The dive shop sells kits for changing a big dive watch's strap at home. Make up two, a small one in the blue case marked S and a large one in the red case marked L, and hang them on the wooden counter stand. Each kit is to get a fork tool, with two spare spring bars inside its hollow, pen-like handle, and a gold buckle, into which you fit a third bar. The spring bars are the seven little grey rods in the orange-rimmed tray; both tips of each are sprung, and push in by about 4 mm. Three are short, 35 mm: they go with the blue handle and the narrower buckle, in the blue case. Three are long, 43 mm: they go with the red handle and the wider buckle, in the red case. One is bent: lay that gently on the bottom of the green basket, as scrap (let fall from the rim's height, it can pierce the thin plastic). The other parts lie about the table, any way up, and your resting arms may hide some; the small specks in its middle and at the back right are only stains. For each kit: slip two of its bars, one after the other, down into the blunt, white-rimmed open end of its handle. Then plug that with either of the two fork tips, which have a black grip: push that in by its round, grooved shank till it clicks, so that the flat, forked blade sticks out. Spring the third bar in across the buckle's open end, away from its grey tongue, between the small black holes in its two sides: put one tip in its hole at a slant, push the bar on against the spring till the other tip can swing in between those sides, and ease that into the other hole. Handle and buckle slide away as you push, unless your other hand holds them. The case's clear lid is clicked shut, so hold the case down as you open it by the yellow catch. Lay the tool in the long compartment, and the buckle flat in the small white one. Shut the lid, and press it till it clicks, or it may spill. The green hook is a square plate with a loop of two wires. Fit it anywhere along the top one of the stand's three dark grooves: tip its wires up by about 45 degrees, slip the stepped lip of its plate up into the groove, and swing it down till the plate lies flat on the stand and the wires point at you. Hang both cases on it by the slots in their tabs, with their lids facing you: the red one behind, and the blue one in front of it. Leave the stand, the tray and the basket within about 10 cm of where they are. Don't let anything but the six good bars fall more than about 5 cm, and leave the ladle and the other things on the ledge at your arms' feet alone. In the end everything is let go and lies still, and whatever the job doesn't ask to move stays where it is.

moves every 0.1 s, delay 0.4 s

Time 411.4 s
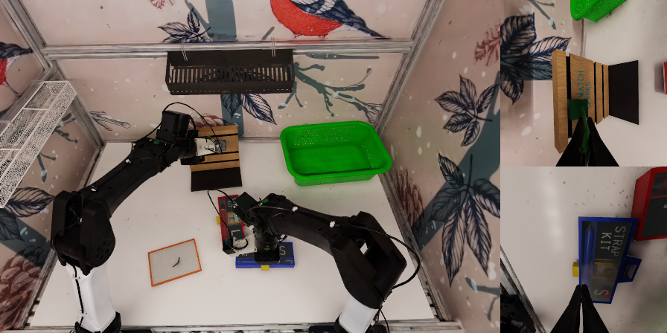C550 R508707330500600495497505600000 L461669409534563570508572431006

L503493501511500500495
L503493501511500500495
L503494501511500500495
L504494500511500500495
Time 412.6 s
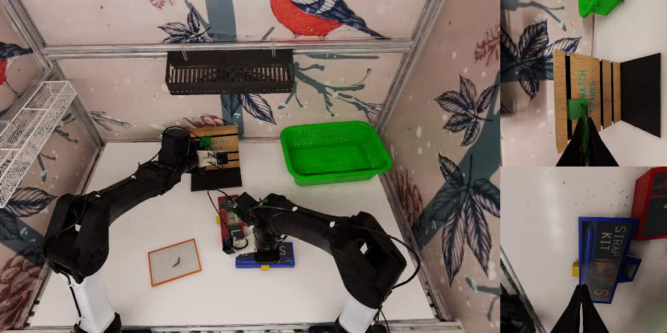C550 R508707330500600495497505600000 L461673410532546583506586450006

L500499500
L500500500501500500495
hold
hold
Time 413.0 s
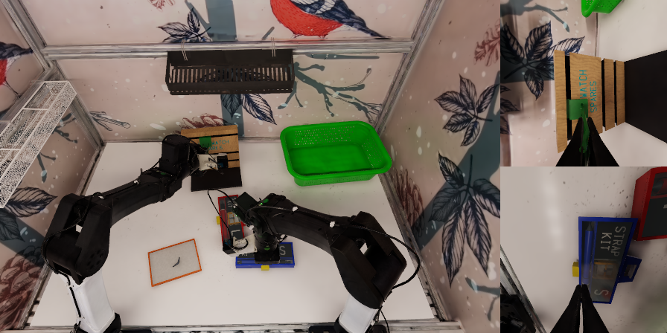C550 R508707330500600495497505600000 L461674410531541586505589455006

hold
hold
L501500500501499500515
L500499500501499500515
L500499500501499500513
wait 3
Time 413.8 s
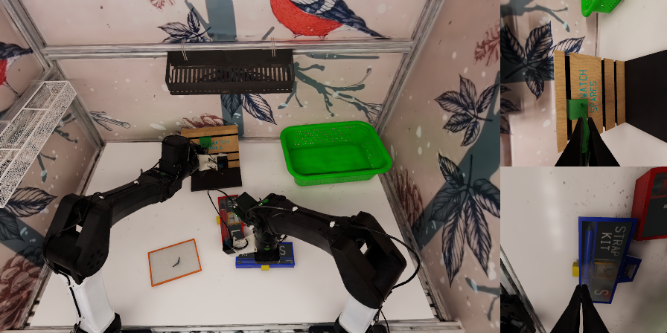C550 R508707330500600495497505600000 L461674410531540586505590456018

L502499499500501500522
L502500499500501500522
L501500500500501500512
hold
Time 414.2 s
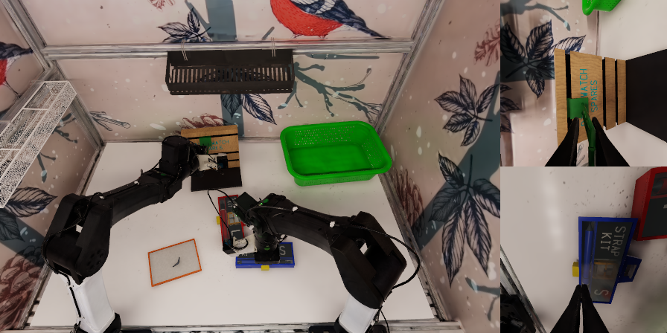C550 R508707330500600495497505600000 L460674410530540586505590457018

hold
hold
L501500500499500500535
L501500500499500500535
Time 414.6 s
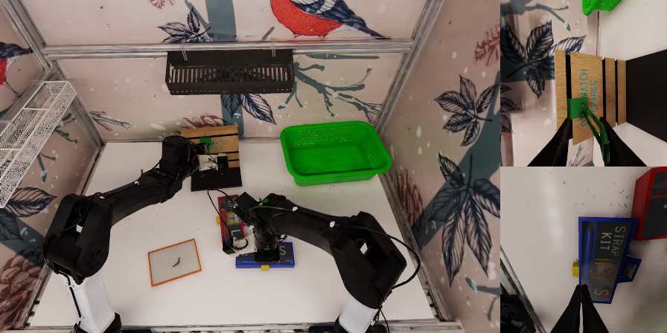C550 R508707330500600495497505600000 L461674410531540586505590457038

L501500500500500500521
hold
hold
hold
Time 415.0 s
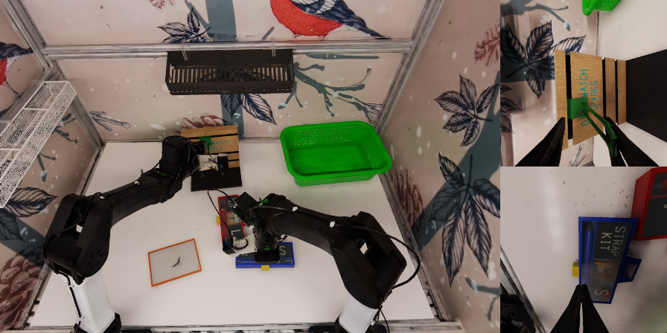C550 R508707330500600495497505600000 L461674410531540586505590457071

L500492499502500499500
L499485498504500498500
L496486485503501498500
L494487475503501498500
L494490475503501499500
L495490479503501499500
L495494483
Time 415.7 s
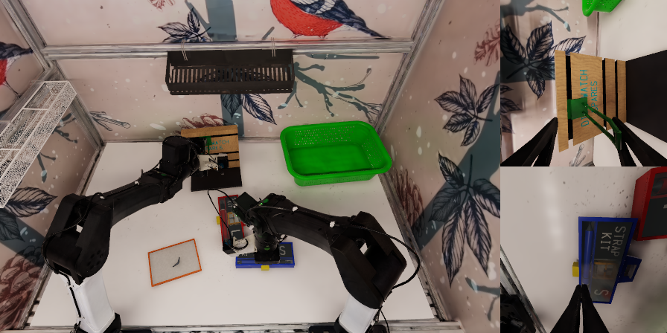C550 R508707330500600495497505600000 L461673409531539587505590457072

L493498483
L494497485
L495495488
L497498493501499499500
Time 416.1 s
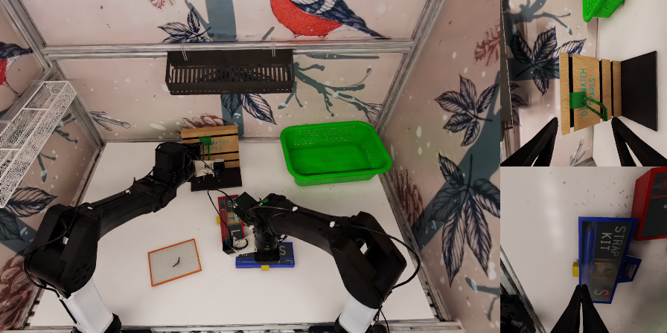C550 R508707330500600495497505600000 L459672401532538587505591458072

L497502496500499500500
L497506499499499500500
L496509499498499501500
L496509500
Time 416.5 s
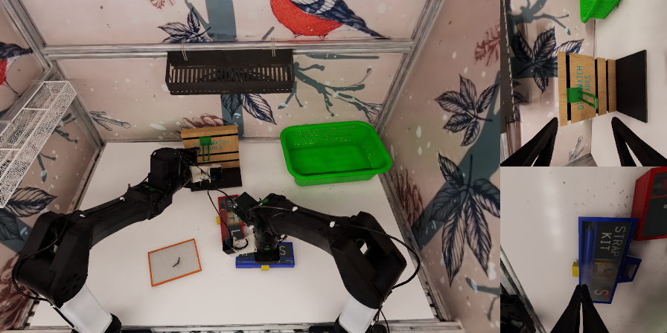C550 R508707330500600495497505600000 L457672397532538587505591458072

L496508500
L496508500
L496508500
L496509500
L496508500
L496508500
L497507500
L498506500
L499504500
L500503500
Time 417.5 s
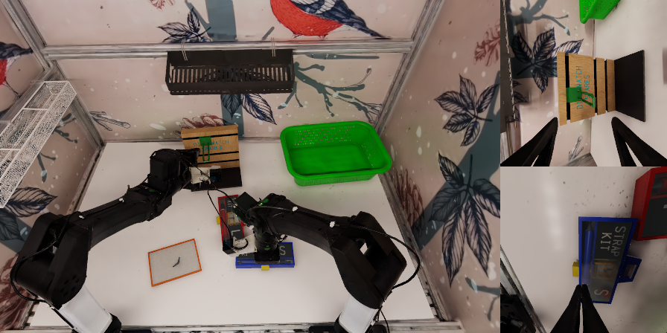C550 R508707330500600495497505600000 L457672397532539586505590457072

L500502501
L500502501
L500502501
L500502501
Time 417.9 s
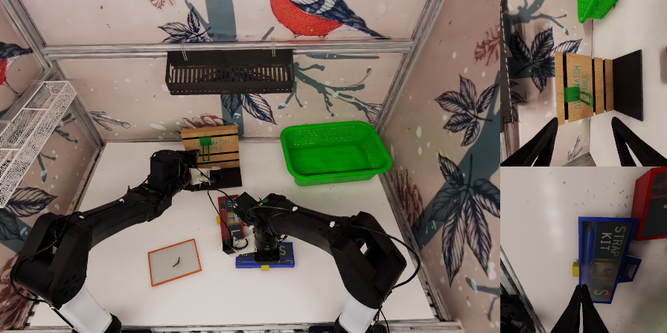C550 R508707330500600495497505600000 L457673397532540586504590457072

hold
hold
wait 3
R508499490 L512501491492499500500
R515498480500498500500 L524504483485498500500
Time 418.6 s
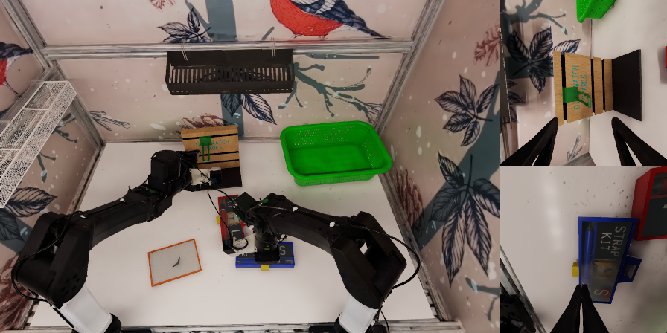C550 R508707330500600495497505600000 L457674397532540586504590456072

R516498479 L523502483485498500500
R511496485 L529503481482498499506
R503497493 L526512479477495500506
R503500494 L528518476472494501506
R503500494 L531522472470494501500
R503500494 L526527471468493501505
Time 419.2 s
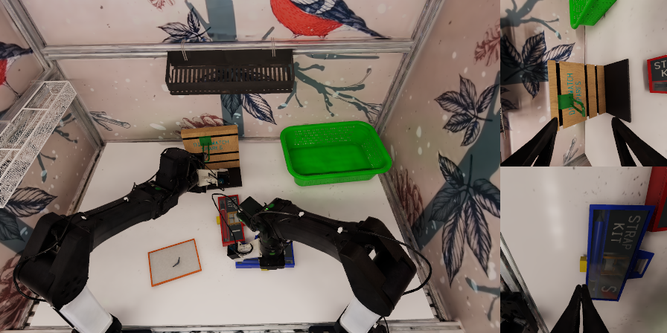C550 R511706327500600496497504600000 L465674392533549581503585447074

R502500494 L522530470467492502500
R501499496 L520533470467492502505
R501499498 L520533468467493502500
L520534466467493502500
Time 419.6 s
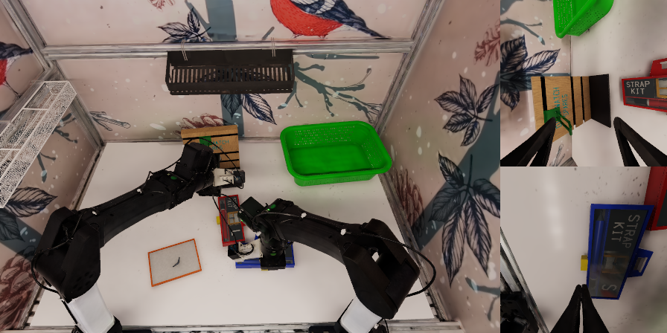C550 R512706326500600495497505600000 L476677388531567568505570429079

L519534466467494501500
L518534465467494501500
L516534465467494501500
L510524469474495501500
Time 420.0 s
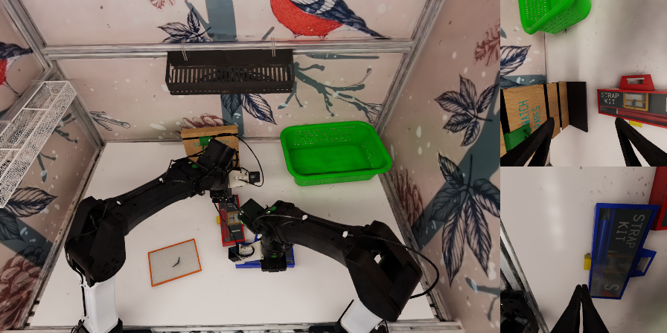C550 R512706325500600496496504600000 L484686383526583549509548413082

L508521470476495501500
L506517471478496501500
L508515475480497501500
L506515476482497501500
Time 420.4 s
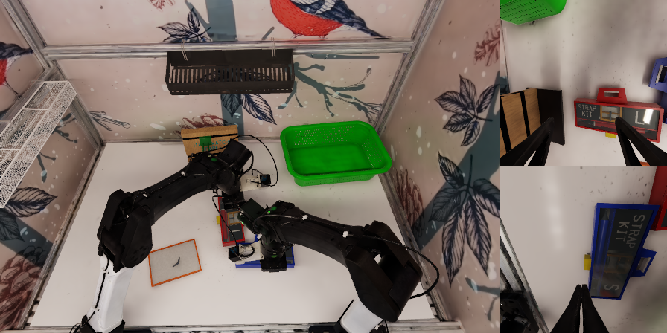C550 R512706325500600495496505600000 L491697379524593527514524404082

L502514477485498502500
L500511480489499501500
L500508483492500501500
L500508485494500501500
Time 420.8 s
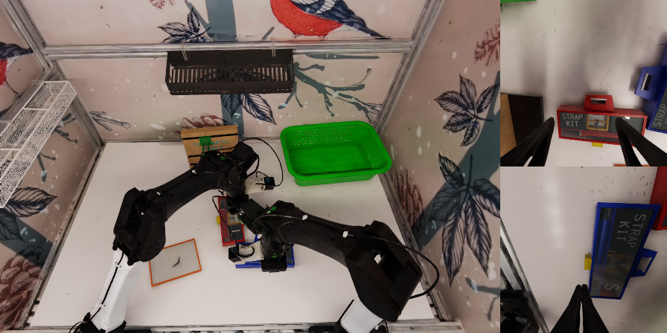C550 R512706325500600495496505600000 L494702375523596514518510402082

L500511486494500501500
L499514485494500501500
L499512486494500501500
L499509487494500501500
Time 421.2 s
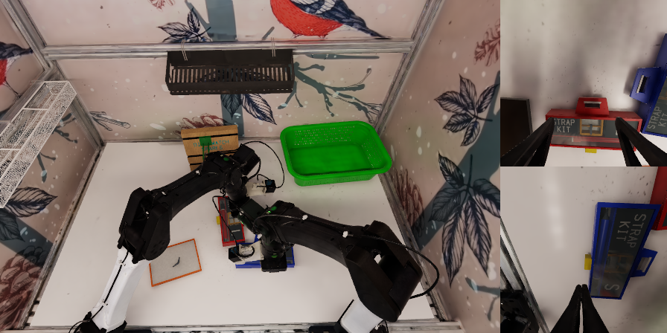C550 R512706325500600495496505600000 L494704374523597511519506402082

L500505488495500501500
L500504488495500501500
L499505487495500501500
L499505487494501502500
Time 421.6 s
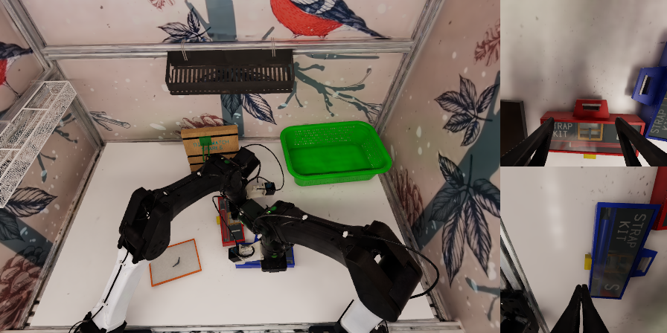C550 R512706325500600495496505600000 L494707373523597510519505402082

L499504487495501502500
L498502490496501501500
L498501494
L498501497
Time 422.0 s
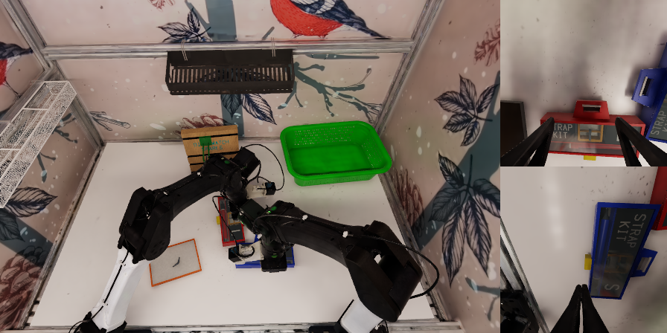C550 R512706325500600495496505600000 L494707372524597509519505402082

L497501499
L498500500
hold
hold
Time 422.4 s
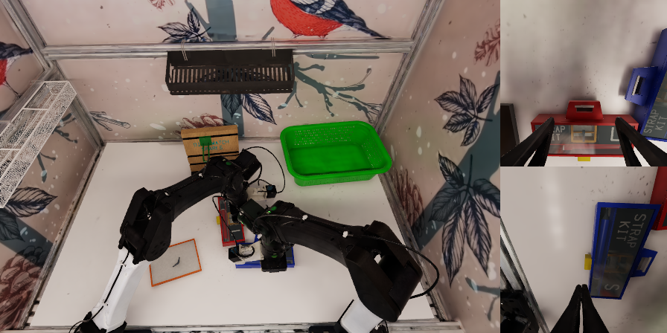C550 R512706325500600495496505600000 L494708370523597506518502402082

hold
hold
L501508503
L502514504
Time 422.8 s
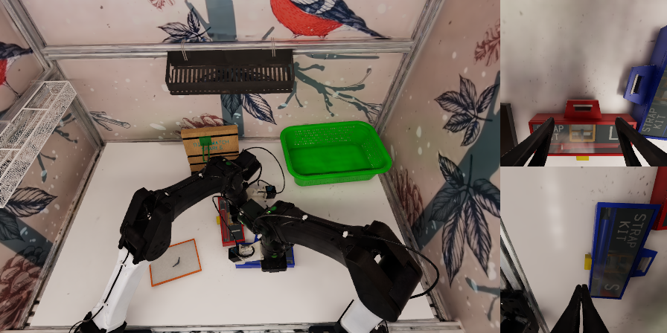C550 R512706325500600495496505600000 L494708370523597505518501402082

L503518505
L503520504
L503517504
L503513504
L504511505
L504511504
L503513504
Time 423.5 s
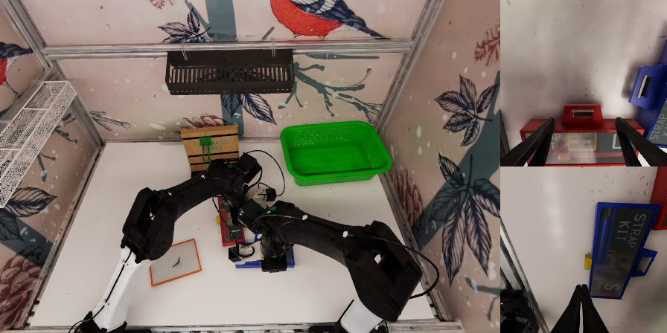C550 R512706325500600495496505600000 L494713370522598504518500402082

L503512503
L503509504
L502506503
L501505503
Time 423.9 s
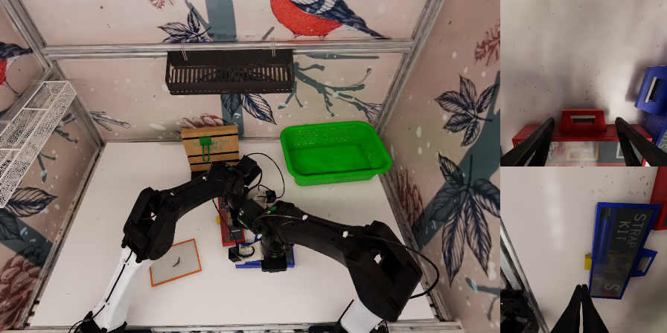C550 R512706325500600495496505600000 L494715370522597504518500402082

L501504502
L501504502
L501504502
L500503502
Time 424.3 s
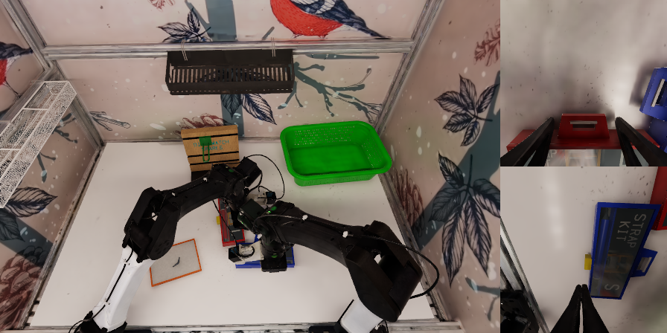C550 R512706325500600495496505600000 L495716370523597505518501402082

hold
hold
hold
hold
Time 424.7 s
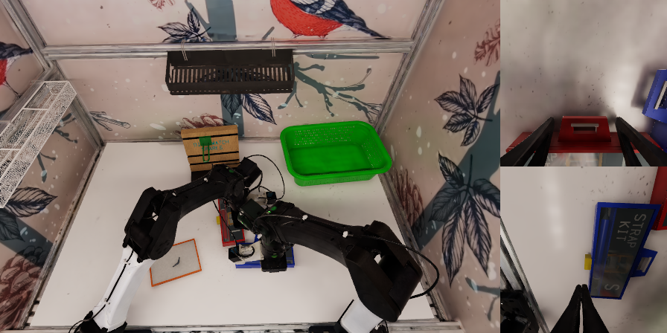C550 R512706325500600495496505600000 L495717371523597506518501402082

L499500499500500500460
L499501499500500500460
L499500499500500500460
L499500499500500500460
L499500499500500500460
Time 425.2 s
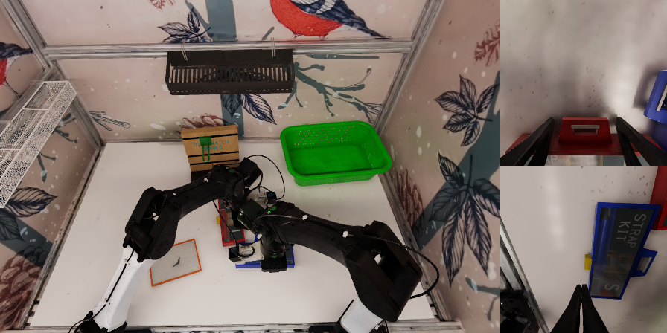C550 R512706325500600495496505600000 L495717371523597506518501402067

L499500499500500500460
R502497502501503502514 L499485500
R504495504502506503510 L500470501501500499490
R505492506503508505507 L500455502
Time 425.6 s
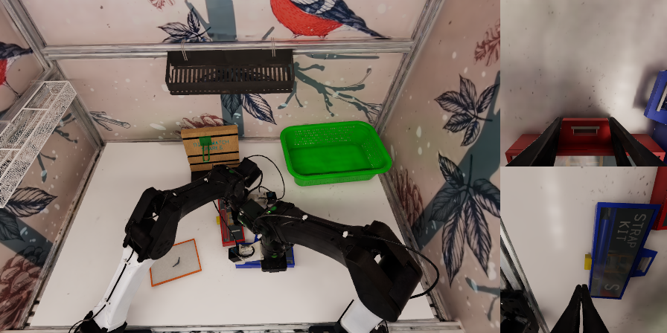C550 R512706325500600495496505600000 L495717371523597506518501402063

R502493506503507505500 L501454503502500498490
R502491508504510507508 L499448512509494495490
R503490509505512509509 L492449516515489493490
R504488511505515511515 L487443518519484489490
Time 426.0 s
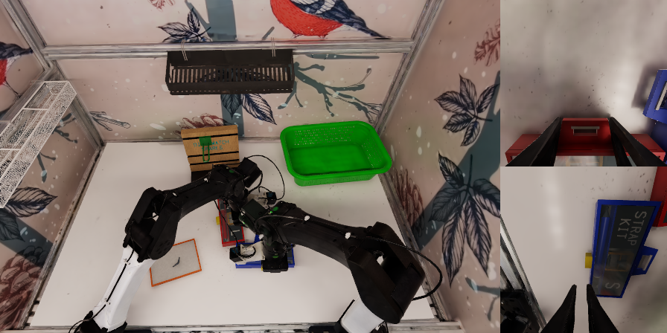C550 R514705325499600496498504600011 L494716370522598503518499402063

R502487512506516513510 L488432523523481485490
R499488513505517514515 L493427528526480481490
R498489513505517514511 L497429531528479479490
R496489513504518514515 L497434531528479479490
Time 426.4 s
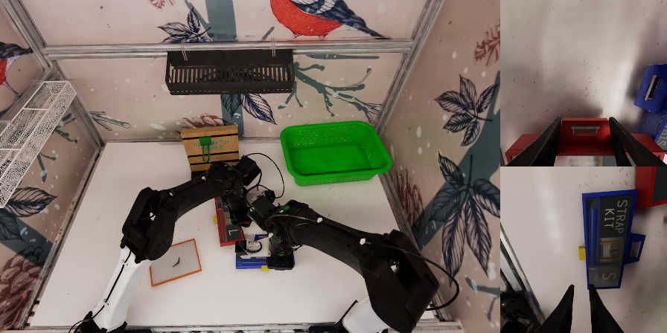C550 R517702327493600501508499600022 L491713369520598507523502403063

R494489514504518514510 L497437531528478479490
R492489514504519515515 L498440531528479479490
R491489515504520515510 L499441531528480478490
R489490515503521516515 L499440532529480478490
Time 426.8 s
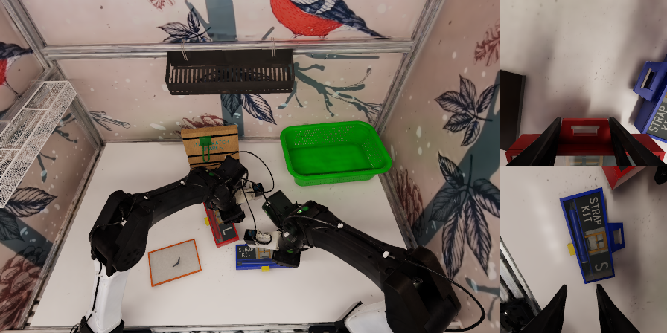C550 R519699330484598508525496597041 L485704369527593525541513410063

R487490516503522516510 L499438532530480478490
R484491517502523516515 L499435533531480478490
R483491518502524517510 L499432533532479477490
R485492516502518514513 L503433532528484480490
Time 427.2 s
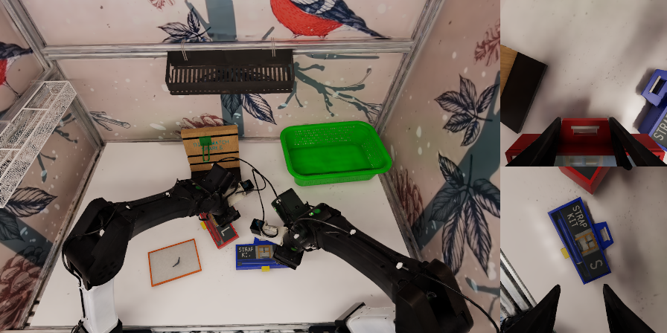C550 R519697332476596514542497591060 L481702370530586542557519420063

R483493517502520513508 L502432532529483479490
R481493518501522513505 L501431531531483479490
R478495519500525513500 L497431529532480478490
R477498520499527512500 L497429528533479477490
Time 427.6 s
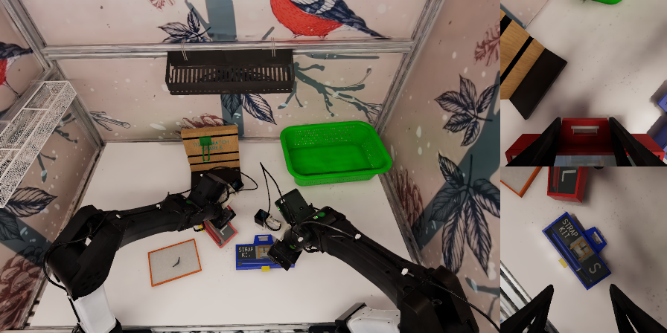C550 R517696335470593519560502580077 L477701372528576559571525434063

R480500517500520509500 L502428527530484479490
R486499515501514506500 L505430525526489482490
R485499516501516506500 L501431525527487481490
R481501518500520505500 L497431525529484479490
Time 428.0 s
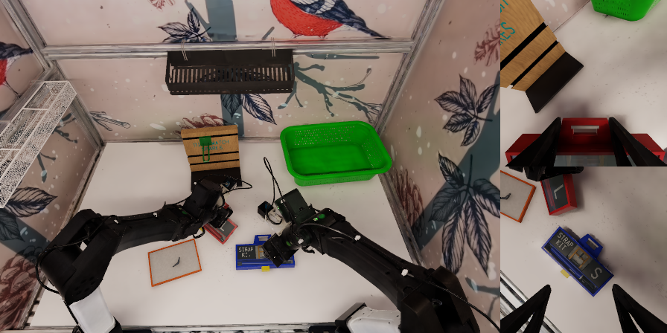C550 R514696337467591524575510566082 L474699375524565572581527449063

R478504521498524504500 L493432526531480478490
R477503525498527503500 L491432527533479477490
R479499530500528501500 L491432530534478476490
R481498532500528499500 L488437530533477476490
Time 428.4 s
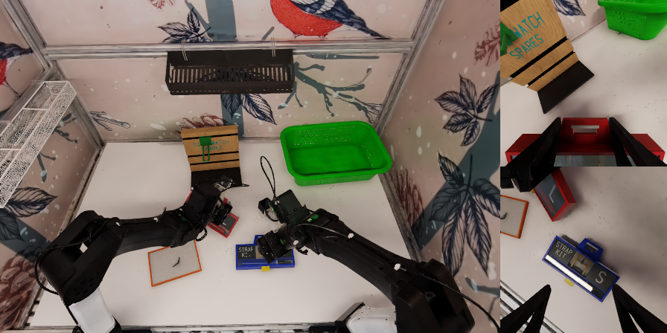C550 R512698339469592525584514553082 L472696378520555581588527460063

R487500531499527496500 L486441529532477476490
R494502529497526493500 L484440528533477476490
R500504524497523490500 L484439528533478476490
R503505520497519490500 L485439527531480477490
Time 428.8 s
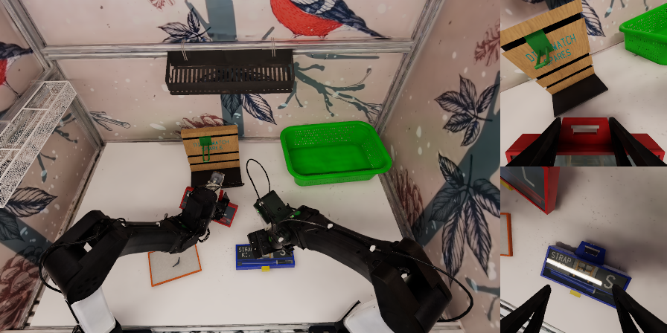C550 R508702342478594525594514532082 L469691384510537592595523480063

R504504516498516490500 L488436525530482477490
R503505512499511493500 L492435523527487479490
R501505510501507496500 L493437520524490481490
R499506509502504499500 L493444518520493484490
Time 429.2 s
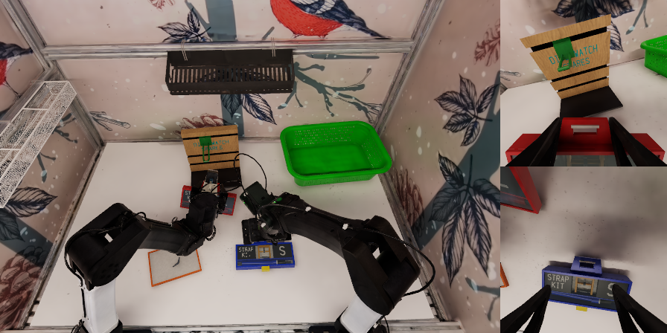C550 R507705349492597522599506510082 L465692389496523597598518499063

R498507509503503500500 L495450517517494486490
R497509510503502500500 L497453517516495487490
R497511509503502500500 L498454516515496487490
R498510509503502500500 L499454513515497488490
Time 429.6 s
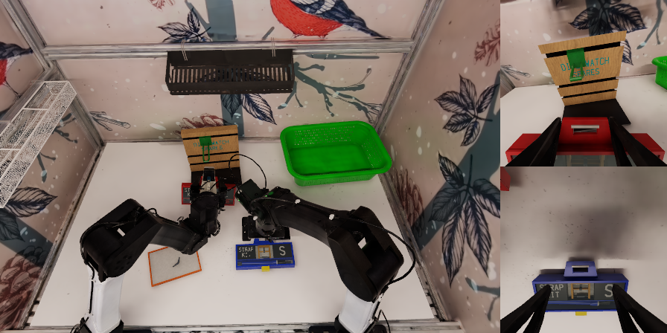C550 R509707350500598519600500503082 L464688393490513599599511509063

R498507508503502500500 L499453511515497488490
R497504509503502500500 L500454510515497488490
R497503508503502500500 L501454510515497488490
R497503508503502500500 L501454510515497488490
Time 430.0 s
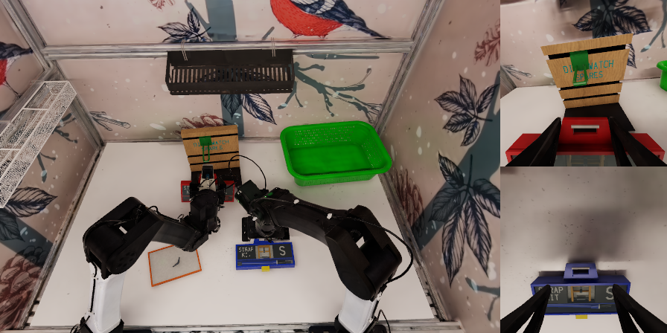C550 R509709350500598519600500503082 L463689395488512599599510510063

R498503509503502500500 L500457508514498489490
R498503508503502500500 L498466504511498491490
R498501506 L497476501508499494490
R498499504 L499482500506499495490
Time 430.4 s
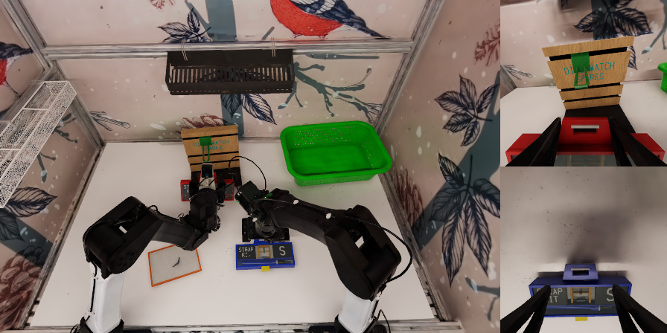C550 R509709350500598519600500502082 L463686397488510599599508511063

R499499502 L500485500505500497490
L501488500503501498490
L501492500
L501494500
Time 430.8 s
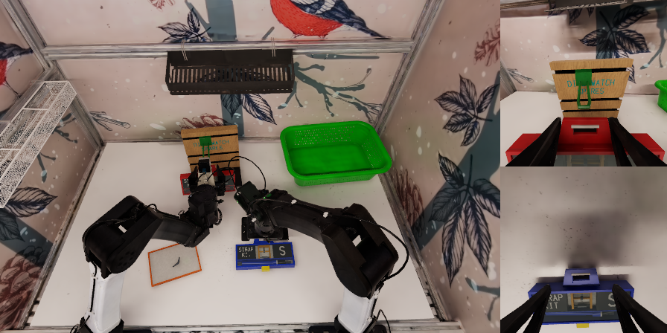C550 R508710352500598521600500501082 L463680398486503599599501514063

L501495500
L501497500
hold
hold
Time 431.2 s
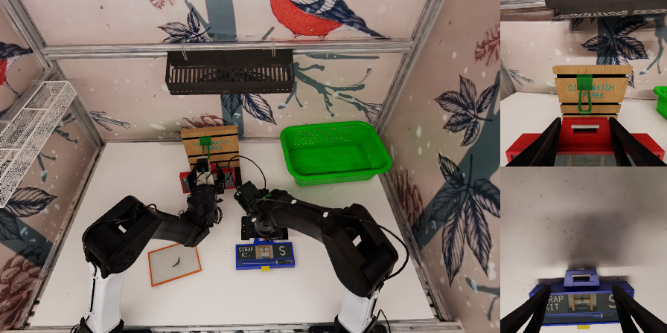C550 R508710352500598522600500500082 L462678398486501599599499514063

L501502500
L501502500
L501502500
L501502500
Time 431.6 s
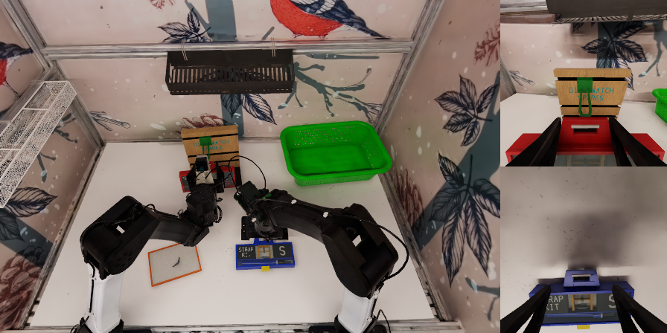C550 R508710352500598522600500500082 L462677398486500599599498514063

L500502500
hold
L500502500
hold
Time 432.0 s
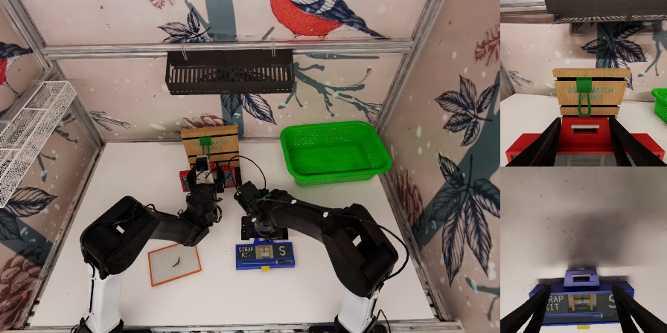C550 R508710352500598522600500500082 L463677398487500599599498513063

hold
hold
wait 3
L499500503
L499500505501499500490
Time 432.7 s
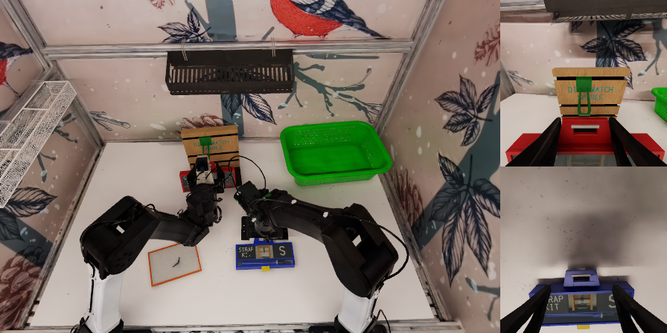C550 R508710352500598522600500500082 L463677398487501599599499513063

L499500508
L500500508
L500504508501500501490
L500509508
L501511509500500502490
L502513509501501503490
L503516509501501503490
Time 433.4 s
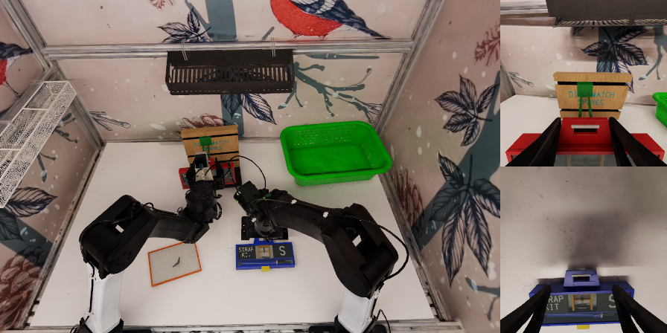C550 R508710352500598522600500500082 L462674400486499599599496514063

L503519509500501503490
L502518509501501503490
L500500500500500500490
L500500500
